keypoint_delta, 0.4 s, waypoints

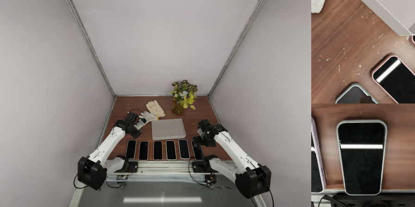R 333 786 259, 1 100 -2, 100 -1 0, 94. L -145 753 342, 23 95 23, 70 0 -71, 0. Camera 893, -1 76 65, 100 1 0

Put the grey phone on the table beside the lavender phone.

done
